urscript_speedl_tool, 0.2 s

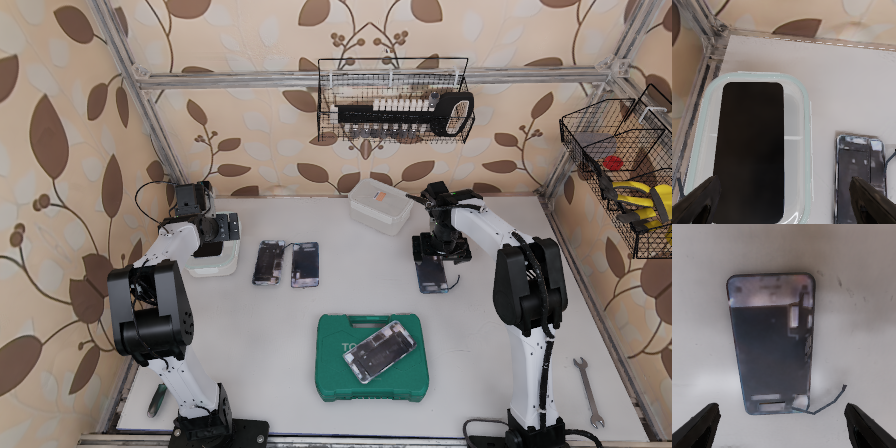R 236 828 589, 4 99 12, 100 -3 -4, 91. L -342 754 654, -6 76 65, 100 -1 10, 90. Camera 893, -3 75 66, 100 4 0

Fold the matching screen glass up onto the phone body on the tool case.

speedl(in_tool([-0.003, 0.001, 0.004, -0.02, 0.00, 0.01]), a=5) # right
rq_move(0) # right
speedl(in_tool([0.000, 0.000, 0.000, 0.00, 0.00, 0.00]), a=5) # left
rq_move(1) # left
